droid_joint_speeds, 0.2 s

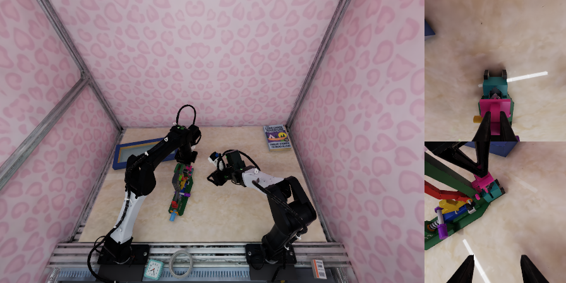R joints 24 94 50 -7 -30 -9, 328 -67 87, 29 68 -68, 74 -61 -29, 52. L joints -32 138 130 -83 0 -18, 396 64 82, -3 1 -100, -23 -97 -1, 11. Camera -114 -80 884, 64 1 -77, 0 -100 -2

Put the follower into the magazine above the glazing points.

[0.00, 0.00, 0.00, 0.00, 0.00, 0.00, 0.44, 0.01, 0.02, 0.03, -0.01, 0.02, 0.01, 1.00]
